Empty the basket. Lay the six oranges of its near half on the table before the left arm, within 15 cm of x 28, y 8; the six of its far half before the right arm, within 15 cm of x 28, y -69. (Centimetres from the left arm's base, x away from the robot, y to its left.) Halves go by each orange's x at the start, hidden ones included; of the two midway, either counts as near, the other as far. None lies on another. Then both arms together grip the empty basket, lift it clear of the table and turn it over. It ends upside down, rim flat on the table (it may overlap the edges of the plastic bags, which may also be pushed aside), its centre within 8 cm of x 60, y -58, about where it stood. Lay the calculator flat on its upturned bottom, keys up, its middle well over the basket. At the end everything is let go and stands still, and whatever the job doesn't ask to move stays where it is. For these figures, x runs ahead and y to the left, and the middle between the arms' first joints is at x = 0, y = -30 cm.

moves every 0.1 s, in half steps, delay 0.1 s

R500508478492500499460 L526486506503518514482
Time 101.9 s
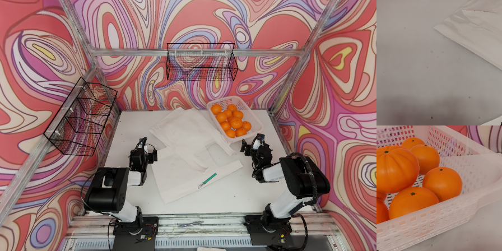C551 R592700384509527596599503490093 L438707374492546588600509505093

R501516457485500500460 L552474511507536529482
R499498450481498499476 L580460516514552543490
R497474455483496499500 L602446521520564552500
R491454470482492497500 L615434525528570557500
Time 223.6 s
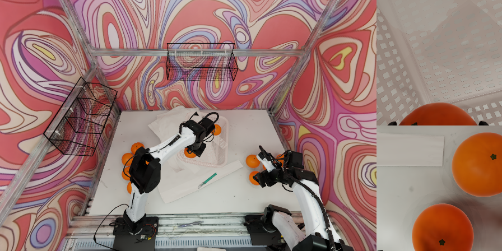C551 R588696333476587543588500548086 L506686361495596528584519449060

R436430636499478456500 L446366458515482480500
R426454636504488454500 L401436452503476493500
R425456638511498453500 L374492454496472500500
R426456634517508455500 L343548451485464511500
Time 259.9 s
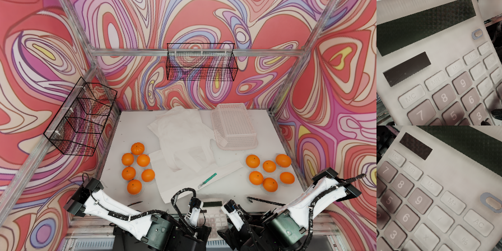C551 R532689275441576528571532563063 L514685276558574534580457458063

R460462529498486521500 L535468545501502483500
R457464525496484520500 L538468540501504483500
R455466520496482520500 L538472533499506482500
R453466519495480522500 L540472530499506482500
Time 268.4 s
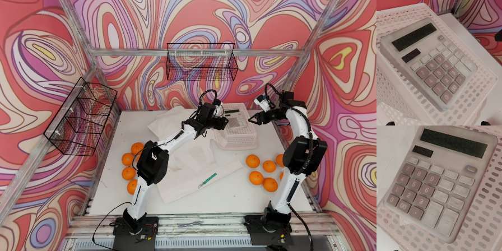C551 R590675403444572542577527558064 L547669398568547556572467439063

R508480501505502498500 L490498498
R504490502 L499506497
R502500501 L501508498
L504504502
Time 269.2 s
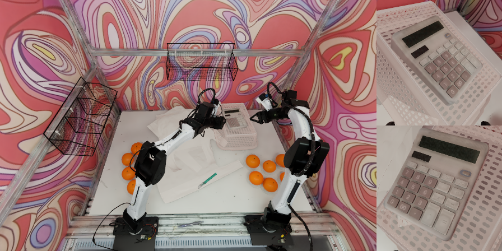C551 R591672403445571545578524558064 L544669397566550557574468442063

R500506500 L504500502
R498508499 L504500502
R500508500 L504502502
R500508500 L504500502
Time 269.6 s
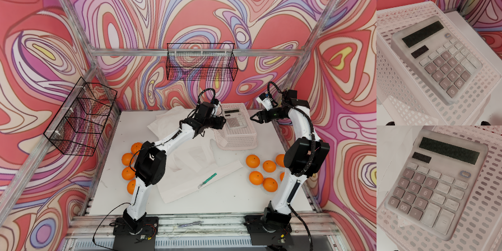C551 R591672403445571545578524557064 L544669397566550557574468442063

R500508500 L504500502
R499508502 L504500502
R499506502
R499506502
R499506502
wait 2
L502504501
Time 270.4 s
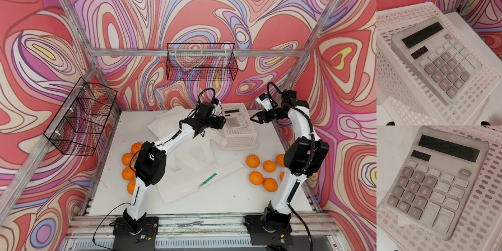C551 R591673403445571544578525557064 L545668397566549557574468442063

L502506501
L502506501
L500504500
hold
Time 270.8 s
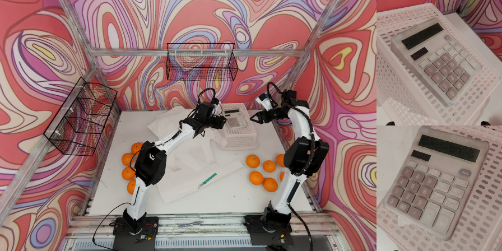C551 R591673403445571544578525557064 L545668398566549557574468441063

hold
hold
hold
hold
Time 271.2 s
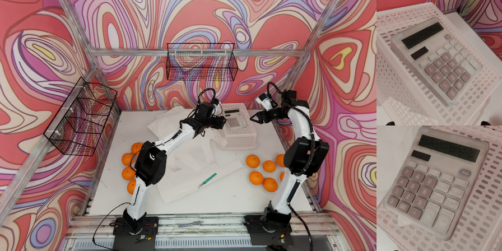C551 R591673403445571544578525557064 L545668398566549557574468442063

hold
hold
hold
hold
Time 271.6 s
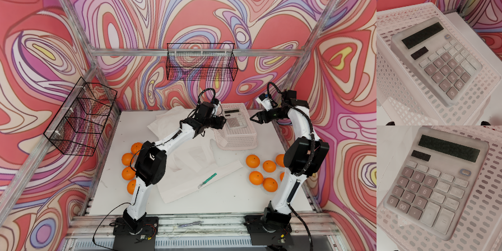C551 R591673403445571544578525557064 L545668398566549557574468442063

hold
hold
hold
hold
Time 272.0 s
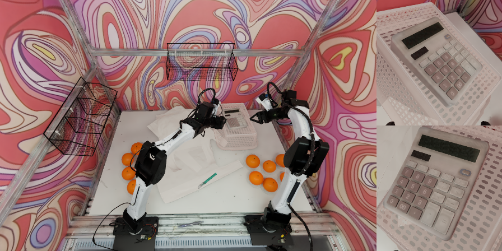C551 R591673403445571544578525557064 L545668398566549557574468442063

done
